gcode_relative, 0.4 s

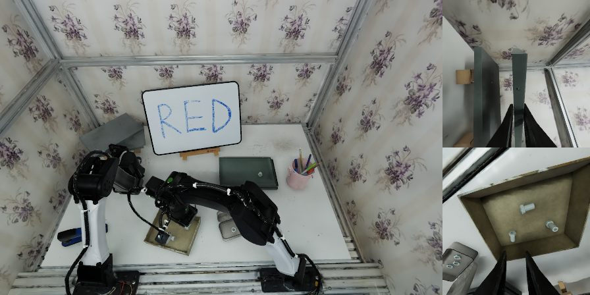R 183 62 73, 1 3 -100, 50 86 3, 26. L 500 390 120, 68 73 7, -3 -7 100, 12. Camera -146 -66 863, 65 -2 -76, -2 -100 0

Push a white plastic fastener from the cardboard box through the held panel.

T1 G91 G1 X-1.3 Y-1.0 Z-20.8 A0.0 B0.1 C0.0 S25.6
T2 G91 G1 X0.0 Y0.0 Z0.0 A0.0 B0.0 C0.0 S0.0
